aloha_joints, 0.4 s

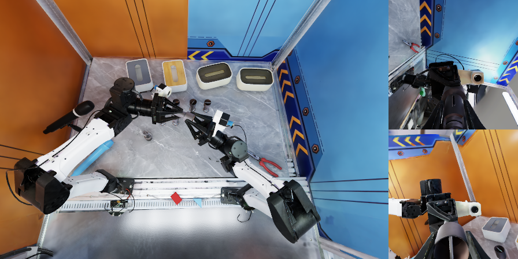R joints 37 77 25 75 -25 29, 247 -31 313, 41 84 36, 90 -32 -29, 37. L joints -25 80 58 8 65 -89, 263 15 314, -1 -99 -10, 20 -10 97, 26. Camera 15 -35 849, 34 -2 -94, 9 -99 5
[-0.432, 1.391, 1.017, 0.140, 1.134, -1.561, 0.28, 0.653, 1.336, 0.429, 1.306, -0.430, 0.511, 0.39]

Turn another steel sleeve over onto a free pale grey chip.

[-0.430, 1.389, 1.015, 0.141, 1.137, -1.560, 0.67, 0.650, 1.336, 0.428, 1.305, -0.433, 0.512, 0.25]
